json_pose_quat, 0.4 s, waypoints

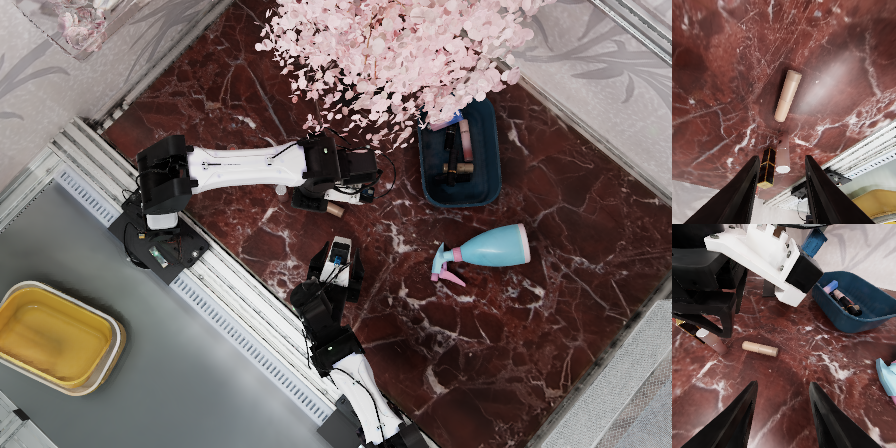R 199 -14 109, 76 42 -49, 49 -87 1, 56. L 248 112 107, -5 10 -99, -85 -53 -1, 47. Camera 83 -92 1336, 12 10 -99, 67 -74 1
{"right": {"position": [0.199, -0.014, 0.109], "rotation": [0.123, -0.834, -0.223, -0.490], "gripper": 0.056}, "left": {"position": [0.248, 0.112, 0.107], "rotation": [0.032, -0.874, 0.482, 0.045], "gripper": 0.047}}

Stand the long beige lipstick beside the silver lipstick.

{"right": {"position": [0.205, -0.065, 0.128], "rotation": [0.090, -0.859, -0.177, -0.472]}, "left": {"position": [0.268, 0.063, 0.057], "rotation": [0.081, -0.791, 0.596, 0.111], "gripper": 0.046}}
